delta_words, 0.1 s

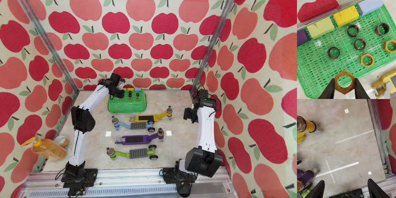R 283 653 406, 7 96 26, 96 0 -28, 65. L -200 724 661, 19 88 43, 93 -2 -38, 30. Camera 879, 2 75 66, 100 -2 0

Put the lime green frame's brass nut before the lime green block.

R left 2 down 5 near 2 tipnear 2 open 1 L left 5 down 33 away 6 ccw 2 tipleft 1 close 12
